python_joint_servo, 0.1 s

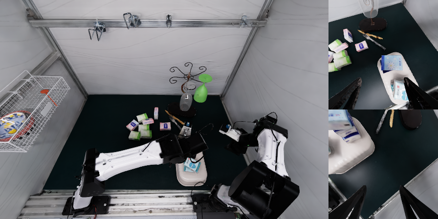R joints -39 80 66 -69 -27 -94, 244 -406 165, 36 27 -89, 80 -58 14, 70. L joints -75 121 119 -60 -32 -44, 226 -156 209, 61 -23 -76, -37 -93 -1, 88. Camera -55 -60 793, 64 -1 -77, -2 -100 0
right.servo_j([-0.689, 1.388, 1.149, -1.212, -0.464, -1.638])
right.gripper.move(0.070)
left.servo_j([-1.305, 2.119, 2.082, -1.049, -0.567, -0.773])
left.gripper.move(0.088)

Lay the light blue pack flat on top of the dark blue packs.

left.servo_j([-1.308, 2.060, 2.021, -1.035, -0.569, -0.778])
left.gripper.move(0.089)
